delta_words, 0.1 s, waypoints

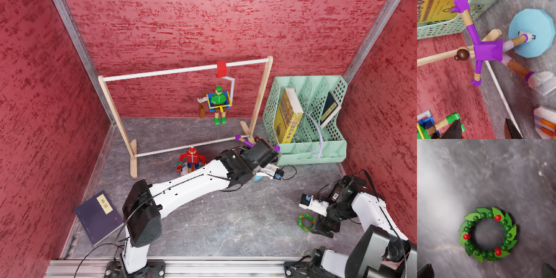R 423 828 290, -22 97 12, 46 0 89, 90. L 156 644 444, 24 66 71, -29 75 -59, 39. Camera 890, 1 77 63, 100 -2 0

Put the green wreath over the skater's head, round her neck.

R left 3 down 15 away 2 ccw 1 tipleft 1 open 1 L tipaway 0 open 1
